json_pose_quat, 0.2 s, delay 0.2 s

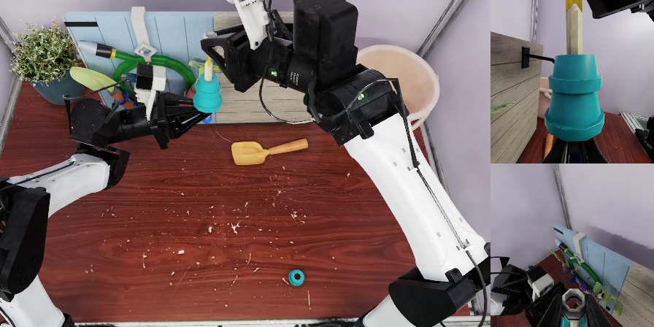R 404 6 437, 57 76 -30, 76 -63 -17, 21. L 384 31 288, 14 -98 16, -98 -11 18, 11. Camera -7 -7 861, 44 -6 -90, -2 -100 5
{"right": {"position": [0.404, 0.006, 0.437], "rotation": [0.312, -0.751, -0.295, -0.503], "gripper": 0.021}, "left": {"position": [0.384, 0.031, 0.288], "rotation": [0.553, 0.525, -0.376, 0.526], "gripper": 0.011}}

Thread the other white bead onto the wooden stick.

{"right": {"position": [0.403, 0.008, 0.422], "rotation": [0.307, -0.748, -0.294, -0.510], "gripper": 0.000}, "left": {"position": [0.385, 0.031, 0.286], "rotation": [0.554, 0.527, -0.375, 0.525], "gripper": 0.000}}
